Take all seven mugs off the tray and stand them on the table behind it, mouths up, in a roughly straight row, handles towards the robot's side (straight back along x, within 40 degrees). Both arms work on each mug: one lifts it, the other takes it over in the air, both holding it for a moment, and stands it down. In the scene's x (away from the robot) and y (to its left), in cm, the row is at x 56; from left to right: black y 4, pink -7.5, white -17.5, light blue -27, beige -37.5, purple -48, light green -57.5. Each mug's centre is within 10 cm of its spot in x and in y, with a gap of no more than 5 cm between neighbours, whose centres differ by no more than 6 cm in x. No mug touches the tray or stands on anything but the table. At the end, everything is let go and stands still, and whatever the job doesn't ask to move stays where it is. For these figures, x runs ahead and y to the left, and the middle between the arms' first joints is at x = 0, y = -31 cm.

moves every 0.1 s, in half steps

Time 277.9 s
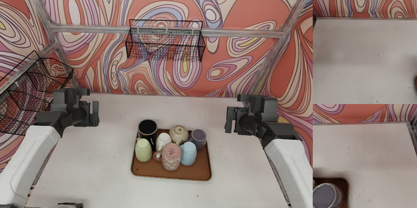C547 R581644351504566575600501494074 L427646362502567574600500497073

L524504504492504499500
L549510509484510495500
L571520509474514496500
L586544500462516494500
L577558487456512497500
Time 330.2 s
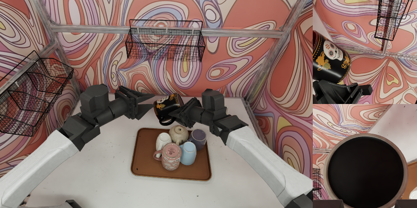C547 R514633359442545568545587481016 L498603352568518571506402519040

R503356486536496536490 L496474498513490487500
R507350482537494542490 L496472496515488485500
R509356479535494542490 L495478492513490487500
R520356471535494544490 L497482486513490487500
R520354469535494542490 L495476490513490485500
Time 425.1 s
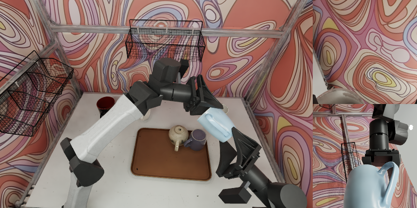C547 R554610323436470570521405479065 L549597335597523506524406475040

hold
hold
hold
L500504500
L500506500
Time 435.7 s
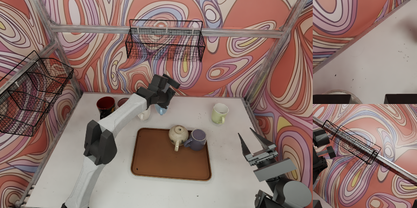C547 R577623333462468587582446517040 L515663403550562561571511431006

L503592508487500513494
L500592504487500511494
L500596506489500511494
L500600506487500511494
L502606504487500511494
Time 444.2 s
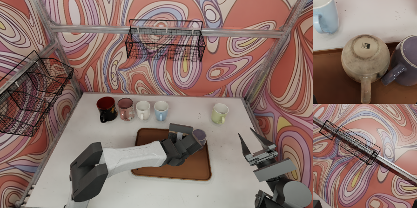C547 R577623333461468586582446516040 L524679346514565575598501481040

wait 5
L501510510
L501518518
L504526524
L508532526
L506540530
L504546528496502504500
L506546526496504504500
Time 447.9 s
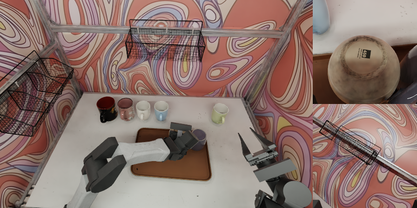C547 R577623333461468586582446516040 L526692357515565575598501480040

L498500500500498502460
L498500500500498502460
L498500498500498502473
L498500498500498502486
L498500498500498502486
L498500498500498502486
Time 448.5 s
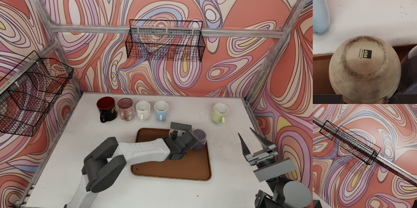C547 R577623333461468586582446516040 L526692357515565575598501480015

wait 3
L496502498
L496502500
L496500500
L496500500
L496502500
L494500500
L494502502
L496502500
L496500500
L496502500
L496500502
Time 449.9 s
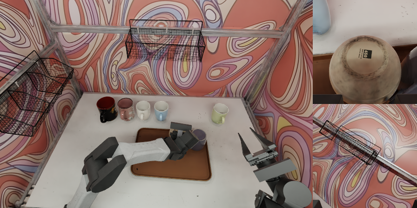C547 R577623333461468586582446516040 L526692357514565575598501481015

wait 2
R494500506499496510500 L492494497504504500490
R489498515495492518500 L484488495508506499490
R480494525492486533500 L476470494512510497490
R480488533489486543500 L467448492512512497490
R482482533491488547500 L470420498512512497490
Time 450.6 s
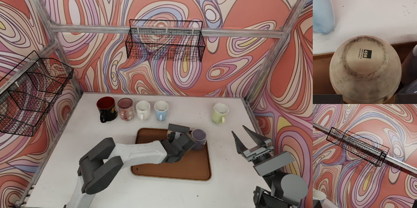C547 R572624337456468584586457529040 L522691355514564576598504479015

R484478529493492547500 L485390509512510493490
R490478525495494540500 L495378516511508487490
R488478525495494540500 L499358522511506481490
R486478529493494543500 L506340528512504473490
R491482521494496534500 L518348527512504469490
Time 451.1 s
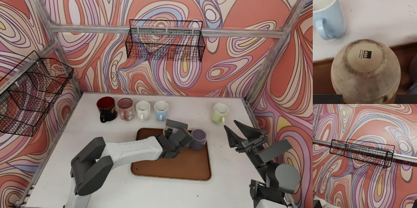C547 R566623342455465582589479540040 L517684356511565575597509478014

R497484516496500528500 L524354523514506467490
R491484521492496533500 L522362525511504457490
R474482528491490541500 L518366527507504449490
R462484535487486549500 L514364533506502435490
R462490539483486553500 L514360537505500424490
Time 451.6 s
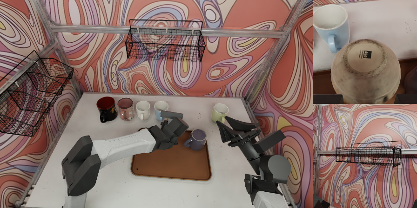C547 R559623347454463581587500550040 L515674360517565574598497480014

R460490537481488553500 L516356535507500415490
R460482533484488555500 L522360531508502411490
R456476529484488555500 L526358526508506411490
R456482529482488555500 L527352522510510409490
R452488527480488555500 L523340519514512407490
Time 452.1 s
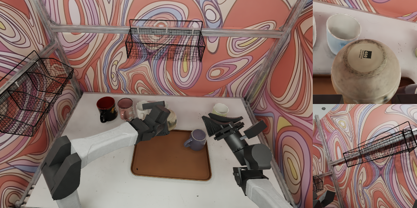C547 R546624352453463580575532559040 L510665365532562572593465489014

R473488522487494541500 L529348512519512421490
R495486514494502528500 L537360508524512436490
R489484517492500531500 L537350508524514434490
R465488518486492539500 L518340505523516424490
R467494516486492533500 L516348501524516432490
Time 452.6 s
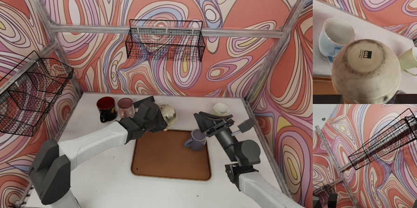C547 R538624354453462580563549560040 L509659367544555570583445491014

R489496513490500525500 L514354503526512444490
R485492513490500531500 L514336503530514438490
R487490513492500527500 L520350497530516442490
R465498514486492533500 L505334488530520434490
R483496513490498527500 L505342492532516442490
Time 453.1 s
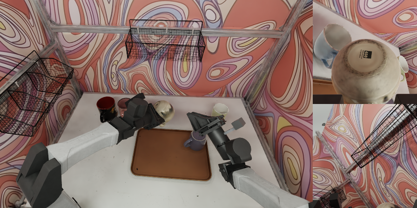C547 R531625355453462580553561560040 L506653368552548571573432493014

R493494510493500520500 L511352491533516450490
R483494511488498527500 L505338486534520442490
R487492509491500523500 L509348483533520448490
R487496511491500521500 L505356484533518452490
R481502509488498525500 L495340478537520446490
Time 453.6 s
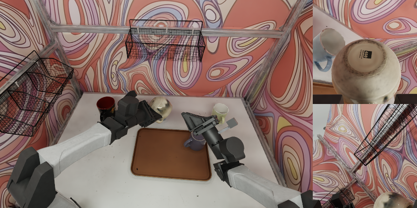C547 R526625356453462580544568558040 L504647368558540571563423493014

R487500511489500523500 L500348474537520452490
R491500509491500519500 L502358474535520458490
R485500511489500523500 L494342470537522452490
R489496509491502521500 L500352470537522454490
R483500509489500521500 L492352466537520454490
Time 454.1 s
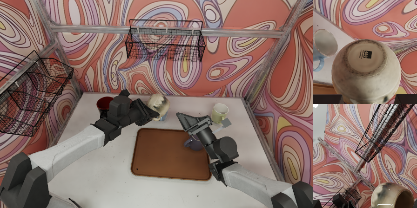C547 R521626356452463580536575556040 L501642367564533570553416491014

R483502509489500523500 L487346461539522453490
R491500511491500521500 L493356460539522457490
R485504509489500521500 L489354457541524457490
R488500507489500521500 L489354455541524457490
R484498505491500521500 L487358451541524459490
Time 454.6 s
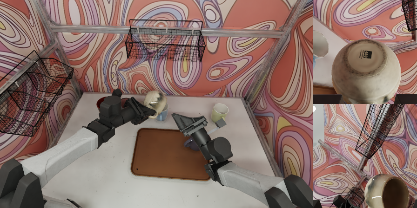C547 R516628355452464580528580553040 L497636366569524569542410489014

R486500507491500519500 L487360451542524461490
R495500510493502516500 L493366452542522465490
R499500510493502514500 L495372452542522467490
R499498508493504514500 L495378450540522471490
R496498506493502514500 L491382450540520471490
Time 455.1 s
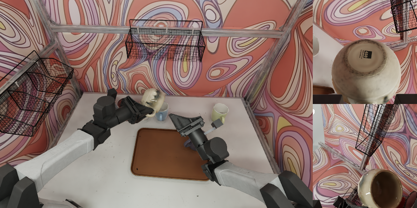C547 R513628355452464580522583550040 L495631364572517567534407487014

R494500506493502514500 L489382451540520471490
R497502508493502514500 L489382451540520471490
R501502510495504512500 L493386452540518475490
R503500510497504510500 L497390454541518477490
R507498510497506508500 L499394456541516479490
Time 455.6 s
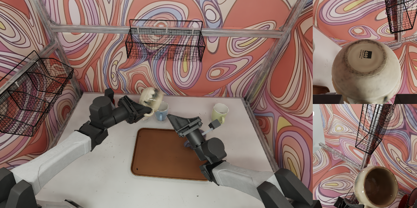C547 R512629355452465580519585549040 L494629363574514566530406486014

R507498510499506508500 L499398458539516479490
R507498508498506506500 L497400458539516481490
R507498508498504506500 L497400458539516481490
R505500508496504506500 L498404462539514481490
R504500506 L500416474535510484490
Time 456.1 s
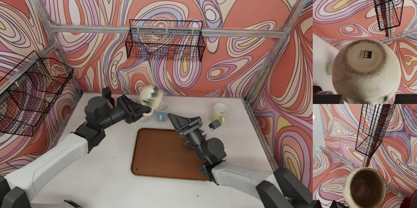C547 R512628356455464581518586548040 L494622359577506563525406478014

R502500504 L503438486527508486490
L502462498519504491490
L500480504512500495490
L500490506508498497490
L500498506
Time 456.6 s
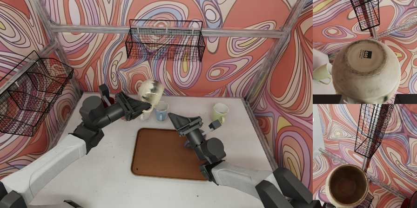C547 R512628356456464582517586547040 L494616357580496560520407468014

L500502506
L500506506
L500506506
L500508506
L500506506
L500506504
L500506504
L500506504
L500506504
R498490524500502498500 L500506504
R495476550 L500506504
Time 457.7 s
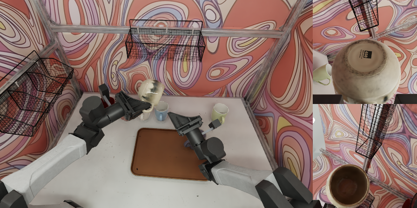C547 R512626357456462581516586549040 L494616357580495560519408467014

R489470575498506496500 L500504504
R487482585494508494500
R491506573487506491500
R484524565485506491500
R480530555485504489500
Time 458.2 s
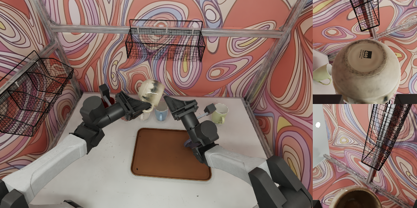C547 R508616369458459581516584551040 L494616358579495561520408467014

R477530550487504491500
R479528541487504491500
R482528533490504493500
R480528527490504493500
R481530523492504493500
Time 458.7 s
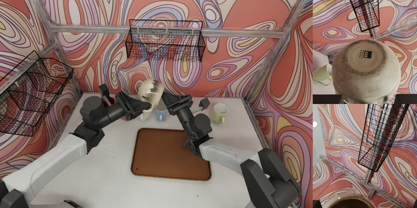C547 R504616375458460582516585550040 L494616358579495561520408467014

R483530523492504493500
R489528521492504493500
R491526521492506493500
R489526521492504493500
R487526519492504493500
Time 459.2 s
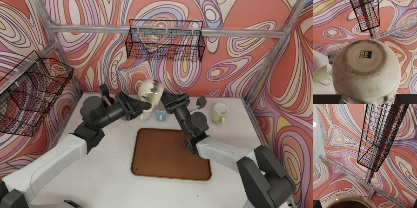C547 R501616376459460582516585549040 L494616358579495561520408467014

R491528517491504491500
R495530514491504491500
R497530514493504490500
R499528512493504492500
R499528512493504492500
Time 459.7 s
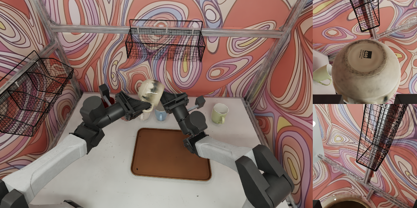C547 R500616377458461582516586549040 L494616358579495561520407468014

R499528512493504492500
R499526510493504492500
R501520508494504494500
R500512504
hold
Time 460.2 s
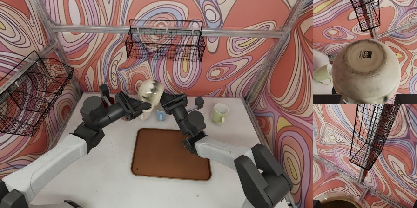C547 R500620379459465584520587546040 L494616358579496561520407468014

hold
hold
hold
R500498498500498500460
R500498498500498500460
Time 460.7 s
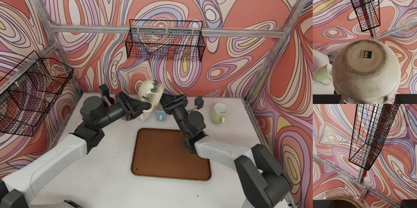C547 R500620379459465584520587546017 L494616358579496561520407468014

R500498498502498500474
R502498498502498500492
R500496498500498502492
R500496498500498502492
R502496500
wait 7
R498496498
hold
hold
hold
hold
hold
hold
L500498498500500500520
L500498498500500500520
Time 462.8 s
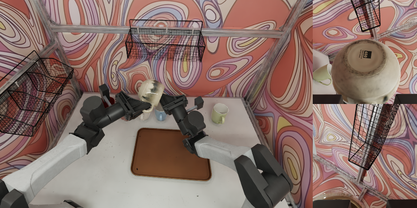C547 R500621379458467585521587545007 L494615358579495561520408467024

L500498498500500500519
R504486498506502504495 L500512498
R506476496510502503495 L500522498490500503500
R508476495510504501495 L500522498490500503500
R508476495510504501495 L500522498490500503500
R506478496510504501495 L500522498490500503500
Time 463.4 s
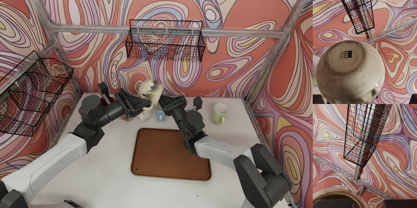C547 R499623379458469585521588543005 L494613358579492561519409464034

R508478495510502501495 L488520493492500503500
R506480496508502503495 L473520488492500503500
R504482496506500504495 L455522481492500503500
R502486496 L444524476492502505500
R505498514500504494495 L454536475493504508500
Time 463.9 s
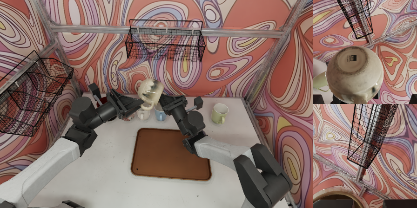C547 R500621379458466584521586546005 L486611356577491564520409463034

R504510530497510484495 L466546476493508512500
R505522552492514470495 L491562487493510518500
R509536574487520461495 L506574498498510526500
R518556585483522453495 L531588510502510534511
R522578587476524445495 L547598521505512540511
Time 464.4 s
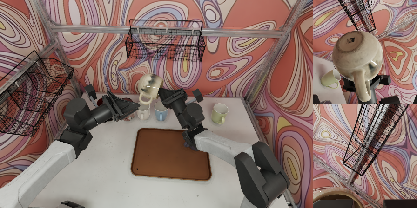C547 R501619386460470586538581546005 L484616355579496561528414458042

R526594585470524442495 L562608528507512542507
R527596580470524440495 L568600528511512543500
R533590572470522440495 L564584526519510543500
R540586568470522442495 L560572528523508541500
R548582561470520442495 L558574528525508540500
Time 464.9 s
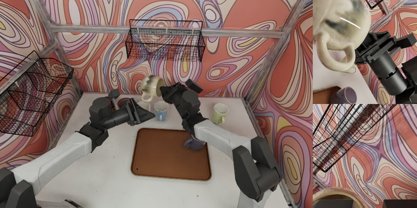C547 R505630399464491593567567532005 L497633358584511553542426448045

R554580555472518442495 L556582526523508543500
R557578548470516440495 L556586522521508543500
R559578542470514440495 L553588519521510543500
R562576534468512440495 L553586515523510541500
R566576526468510440495 L551588513523512541500
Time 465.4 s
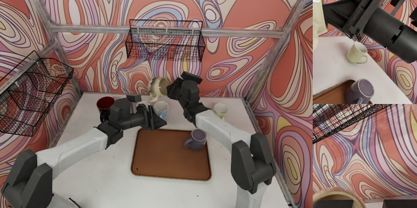C547 R514637408471511595587545521005 L509646359585522547551445434045

R569574520466510440495 L551588511523512541500
R571572513466508440495 L551586509523514541500
R575570507464506440495 L548586505525514540500
R576570499464502440495 L546586501525516540500
R580566493462500442495 L544588497523516541500
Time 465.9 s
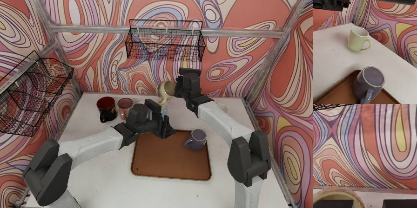C547 R525643412481530593597517515005 L519659358585533541552467421045

R581566487462500442495 L542590495523518539500
R581562481460498442495 L538586494522516537500
R575558477460496446495 L532580494520516535500
R564554474465496454495 L524566496516512529500
R556550470467496462495 L520554499514510525500
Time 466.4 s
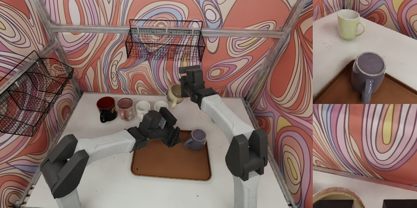C547 R536647412489545588598492516005 L526670355583543536546486412045

R550548469468496466495 L516548501511508521500
R544542473470496470495 L514546499509506519500
R542536475474498474495 L512546497507506518500
R540536475474500476495 L512546497505506518500
R538534473475500478495 L512546497503506516500
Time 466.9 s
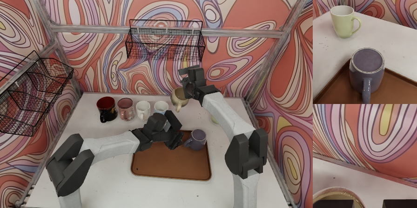C547 R541649411493553584596482520005 L528674355582546535542495409045

R536534476476500477495 L512544497503506516500
R536534474477498479495 L510544495503504516500
R533534476479500483495 L508538497501504514500
R527532478479500485495 L506534498501502512500
R523528480481502489495 L504530500499500510500
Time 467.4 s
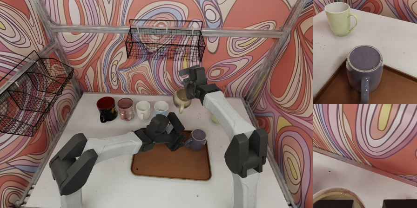C547 R544650410495556582595478521005 L529676354581548535540499408045

R519526481483502489495 L502530500499500508500
R519528481483502491495 L504528500499500508500
R519528481483502491495 L504528500499500508500
R517526481485502491495 L502526498497500508500
R515524483488502493495 L500518498
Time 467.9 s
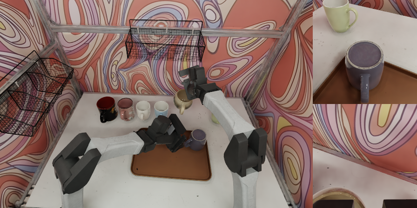C547 R545651409497559580595476522005 L530679354579551534540499408045

R511518485490500495495 L500506500
R505512492494500496495
R502508496
hold
hold
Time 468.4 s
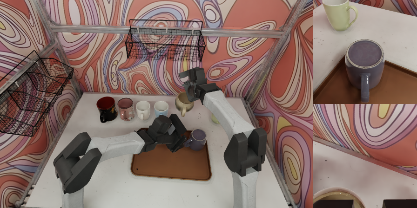C547 R547653407498563578594475522005 L530679354579551534540500408045

R496496500
R496496500
R496496500
R498496500
R498496500
R496496500
R498498500
R498498502
hold
R497526508498500500495 L514512507
R493556516494500498495 L529522514
R493568518492500497495 L533524516
R491590523490500497495 L533524514
R491592523490500495495 L533514516
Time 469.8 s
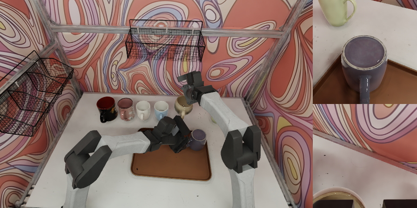C547 R546663409500567575594474524005 L534685356578554532539499408045

R491578521494500496495 L533506518504498494500
R491566519496500496495 L531502518506498494500
R491542515 L523496515505498492500
R491538513 L523492517505498492500
R491536511 L525490516505498490500
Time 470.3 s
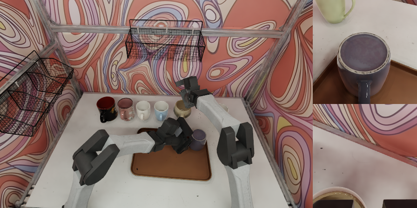C547 R546672411501569572593473524005 L537689357577555532539499408045

R491538509 L527488518507498490500
R492544505 L525490516505498492500
R492546501 L523490515505498492500
R492544501 L521488513505498492500
R492542501 L519490511505498492500
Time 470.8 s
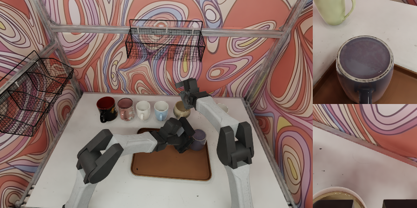C547 R546675412501568573594473523005 L539691358577555532539499408045

R492542501 L519492513505498492500
R492540501 L519490513505498492500
R492536499 L517486513505498492500
R492532499 L515482511505498490500
R494528498 L515480511505498490500
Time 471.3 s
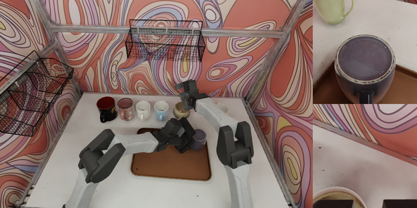C547 R546677412501568573594473523005 L540692359577555532539500408045

R494528498 L515482509505498492500
R494528496 L513482509503498492500
R494526496 L510486507503498492500
R494518496 L508490505502498494500
R494506498 L504496504
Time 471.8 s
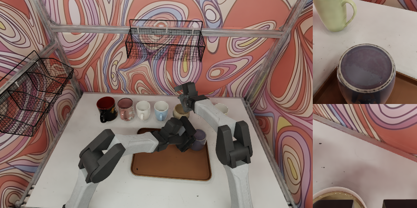C547 R545681412501569572593473524005 L542689360579551534539500408045

R496498500
R498492502
R502494502
R502494500
R502496500
R502496500
R502496500
R502496500
R502496500
R502496500
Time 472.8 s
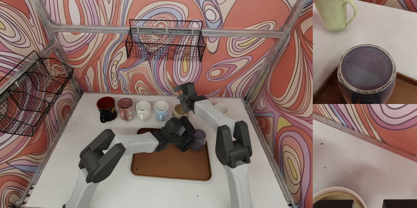C547 R545681412501569572593473524005 L542690360579551534540500408045

R502496500498500500527 L498500498500500500460
R502496500498500500527 L498502498500500500460
R502496500498500500523 L498502498500500500469
R504500496 L498502498500500500489
R503506492 L498502498500500500489
